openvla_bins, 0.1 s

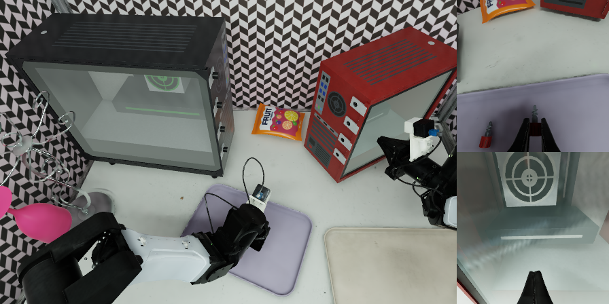R 386 -27 720, -45 -60 66, 89 -39 25, 0. L 72 160 733, 41 -22 89, 86 42 -29, 13. Camera 725, -8 -62 -78

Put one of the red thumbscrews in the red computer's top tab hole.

128 128 128 128 128 128 0 131 123 124 133 128 133 0
